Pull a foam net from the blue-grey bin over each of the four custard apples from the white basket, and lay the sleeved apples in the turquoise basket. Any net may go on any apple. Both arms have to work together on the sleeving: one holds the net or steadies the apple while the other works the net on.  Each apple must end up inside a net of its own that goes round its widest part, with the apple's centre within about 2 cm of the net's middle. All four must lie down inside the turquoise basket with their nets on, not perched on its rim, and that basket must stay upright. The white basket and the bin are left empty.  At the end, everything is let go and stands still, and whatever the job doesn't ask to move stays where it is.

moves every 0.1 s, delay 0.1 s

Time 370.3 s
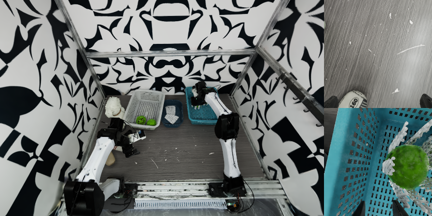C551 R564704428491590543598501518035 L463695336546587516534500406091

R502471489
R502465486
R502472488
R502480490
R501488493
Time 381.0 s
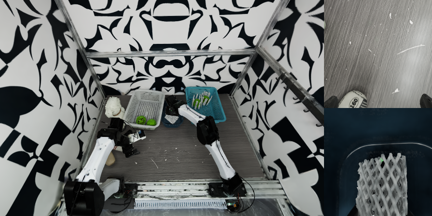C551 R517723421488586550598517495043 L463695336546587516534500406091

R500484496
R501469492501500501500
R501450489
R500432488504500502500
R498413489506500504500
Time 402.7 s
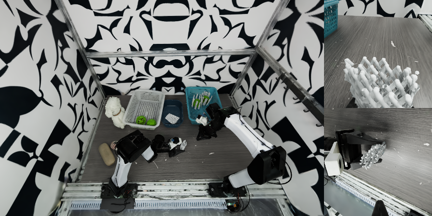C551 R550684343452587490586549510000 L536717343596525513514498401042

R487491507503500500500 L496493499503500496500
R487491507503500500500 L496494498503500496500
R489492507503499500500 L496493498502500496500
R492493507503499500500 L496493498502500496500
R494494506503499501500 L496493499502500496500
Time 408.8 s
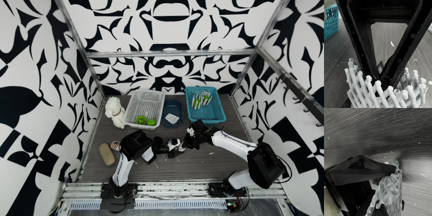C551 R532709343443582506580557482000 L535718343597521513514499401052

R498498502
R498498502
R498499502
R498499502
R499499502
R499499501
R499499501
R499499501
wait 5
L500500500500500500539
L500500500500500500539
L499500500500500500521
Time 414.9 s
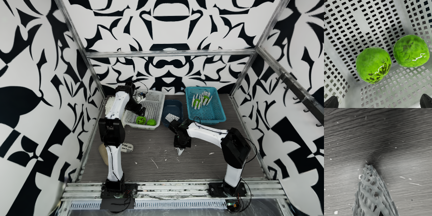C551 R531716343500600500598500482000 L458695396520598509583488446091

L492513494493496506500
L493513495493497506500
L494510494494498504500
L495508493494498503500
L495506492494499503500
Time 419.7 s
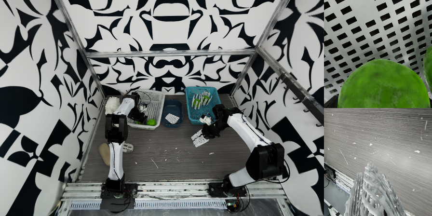C551 R557689346445583491583555510012 L458721394513599497586487451087

R497495500501499504500
R498496500501499503500
R499497501
R499498501
R500498500
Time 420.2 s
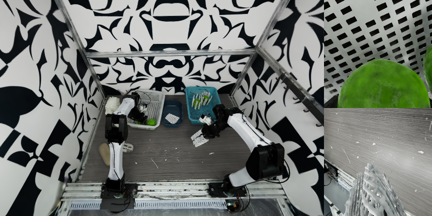C551 R557688346443582491581558512012 L458721394513599497586487451087

hold
hold
hold
L500500500500500500472
L500500500500500500472
L500500500500500500486
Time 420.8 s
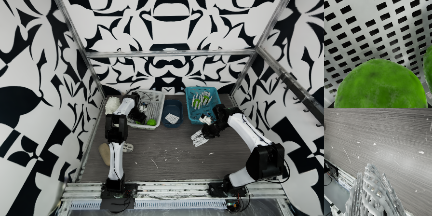C551 R556688346443582491581558512012 L458721394513599496586487451067

L500499500500500500492
L500500500500500500492
L500499500500500500493
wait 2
L500484500
L499469500501501499490
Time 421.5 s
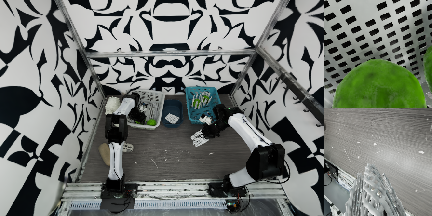C551 R557687346443582491581558512012 L458720394513599496586486451067

L499470501
L499464500503503496490
L500459497504505494490
L501452498506505493490
L501444499509506490490
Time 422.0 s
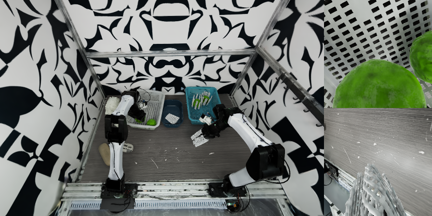C551 R557687346443582491581558512012 L458710394516599496584485448066

L502437498510507489490
L504431497512509487490
L505442497511507489490
L514448488511509487490
L522453481512510486490
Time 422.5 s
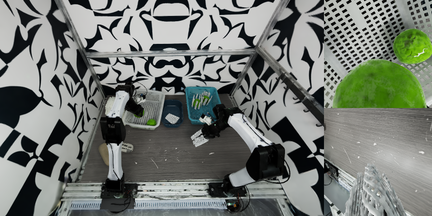C551 R557687346443582491581558512012 L459695393526597503578481440066

L525456481513510485490
L533463480514510485490
L538472481515510485490
L545480478515511485490
L537481486514509487490
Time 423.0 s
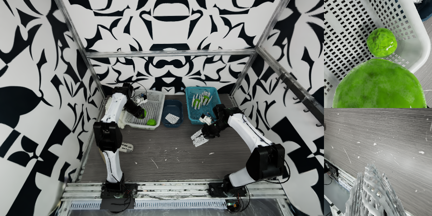C551 R557687346443582491581558512012 L467689383537593505570476433066

L537479489516508487490
L538479489517507486490
L542482482516507485490
L536480488514506486490
L537478490515506486490
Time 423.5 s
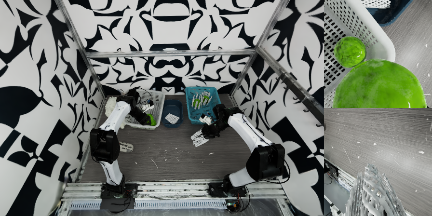C551 R557687346443582491581558512012 L479689373547588509561476424066

L538480489515506485490
L542483481515507484490
L536480486513506486490
L536482488514506485490
L537487489515506484490
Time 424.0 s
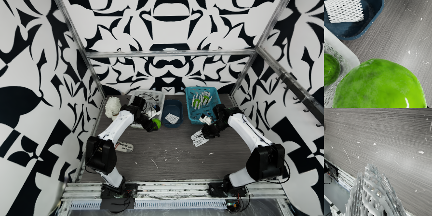C551 R557688346443582491581558512012 L490688366556582513553477418066

L540494482515507483490
L535488487514507485490
L533489493515506484490
L533494495516506483490
L536503488516508482490
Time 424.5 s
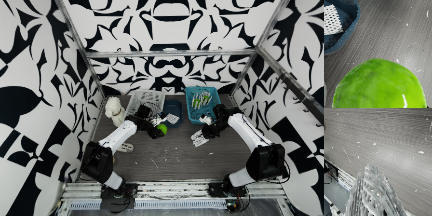C551 R557688346443582491581558512012 L501697357565575515544479413066

L532496491514507484490
L532493495516507483490
L533491497518507481490
L536499490518508480490
L531494493515507483490
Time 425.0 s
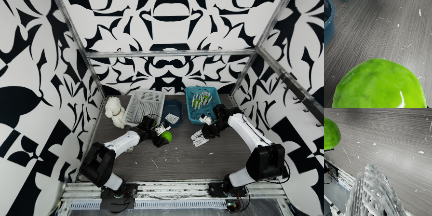C551 R557688346443582491581558512012 L509707350572567515536481409066

L532493495515507482490
L534496496516507482490
L537506489515509482490
L529500491513507484490
L531495496515507482490
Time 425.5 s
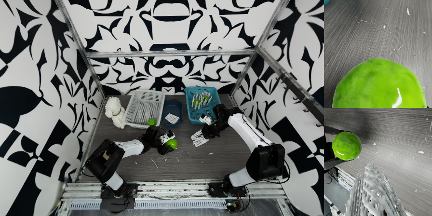C551 R557688346443582491581558512012 L518717344580558514527486405066

L535493499517507480490
L535496497515508481490
R493507499 L533498497514508482490
R487512499 L531491502515507482490
R487513498 L524489502512506485490
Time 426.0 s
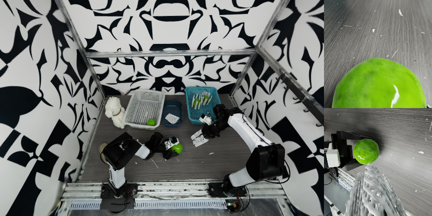C551 R556688347443582492581558511012 L528723343588546514519493402066

R485517496 L518494501509505489490
R485517496 L512497500506503493490
R485517496 L510500499504503494490
R488513498 L507500497502502496490
R490511499 L504500497501502497490
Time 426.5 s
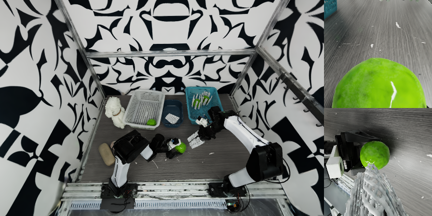C551 R551692346443582491581558511012 L533723344592536514516500401066

R491511498 L502501496
R491512496 L502501496
R491513495 L502500496
R491512496 L502501495
R491513496 L501501496
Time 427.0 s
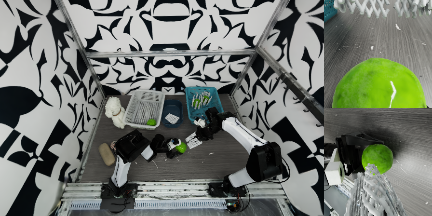C551 R548695345443582491581558511012 L533723344592536514515500401066

R493510496 L501501496
R495509496 L501501496
R497507497 L500501496
R497507496 L500501497
R497507496 L499501498
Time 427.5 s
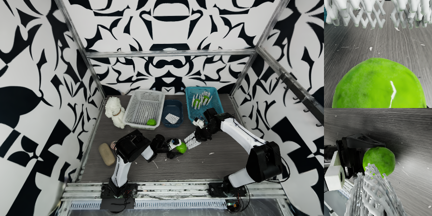C551 R547695346443582492581558510012 L534723344593535514515500401066

R497507495 L499501498
R498506496
R499504498
hold
hold
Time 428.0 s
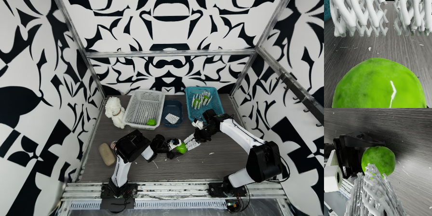C551 R547697345443582491581557511012 L534723343593535513514499401066

hold
hold
hold
R501504502502498500520
R501507503503495501520
R501509505504494501512
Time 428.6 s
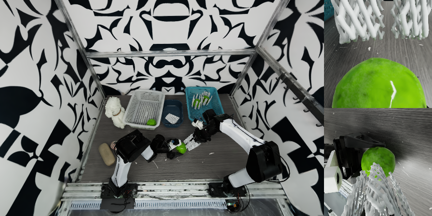C551 R547698345443582491581557513031 L533723343593535513514499401066

R501507505504495501500
R501509506503495501500
R502510506503494500500
R502511507504493500500
R502511506504493501500
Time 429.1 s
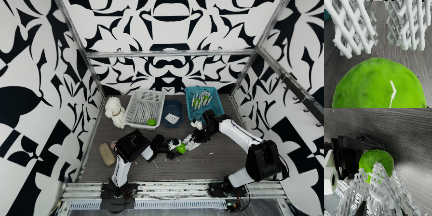C551 R546700346443582491579557520031 L533723343593535513514499401066

R502508505503495501500
R502506504502497500500
R502505504
R503504503
R503504503
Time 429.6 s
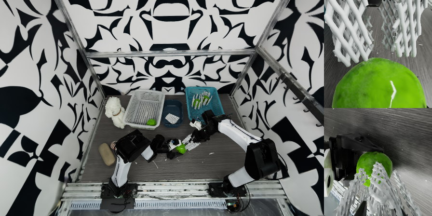C551 R546701346443582492578557525031 L533723343593535513514499401066

R503504502
R502504502
R502502501
hold
hold
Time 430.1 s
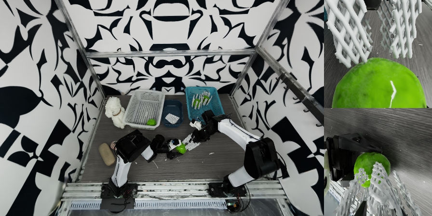C551 R547702347443582491578557525031 L533723343593535513514499401066

hold
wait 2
R497497499504493501505
R494493499508487502505
R490491497512481502500
R488489496515479503500
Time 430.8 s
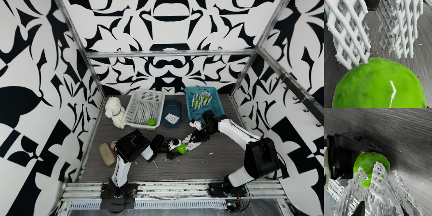C551 R546702347443582491575556537035 L533723343593535513514499401066

R487492497510486502500
R488495499505494501500
R490496501498505500500
R490498501493512500500
R490499501489518500500
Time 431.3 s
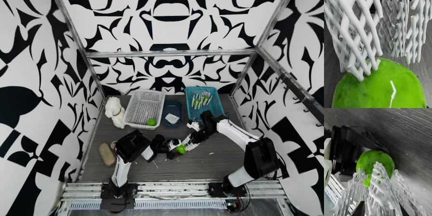C551 R544702346444582490574555538035 L533723343593535513514499401066

R491501501487521499500
R491503500485523499500
R492504499484524499500
R493505499483524498500
R493506498482524498500
